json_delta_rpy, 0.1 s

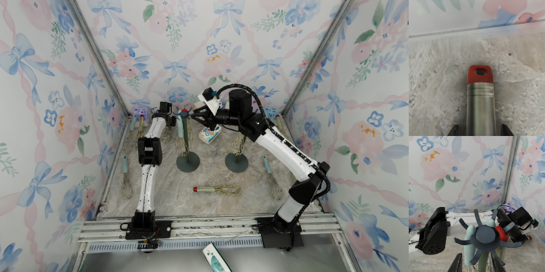R 339 83 430, 35 91 -23, 93 -37 -2, 25. L 659 257 26, 59 -7 -80, -11 -99 1, 40. Camera -130 79 913, 60 -5 -80, -4 -100 3

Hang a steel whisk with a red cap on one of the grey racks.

{"right": {"position": {"x": 2.1, "y": -0.9, "z": -0.6}, "rotation": {"roll": 0.0, "pitch": 0.0, "yaw": -0.2}, "grip": 0.28}, "left": {"position": {"x": -0.1, "y": 0.0, "z": -1.4}}}
